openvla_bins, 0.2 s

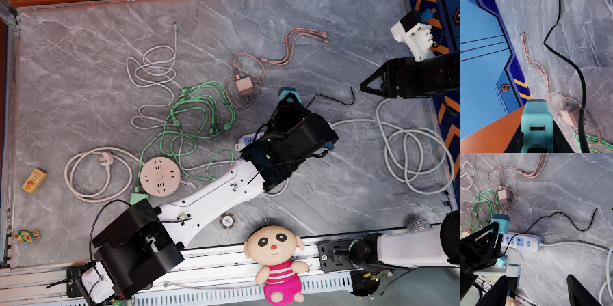R 294 -133 586, -47 -2 88, 88 -9 47, 60. L 136 -119 677, 19 -73 66, -30 60 75, 25. Camera 768, 0 -18 -98

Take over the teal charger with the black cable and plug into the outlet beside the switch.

129 129 128 127 127 129 164 127 128 129 102 138 117 0
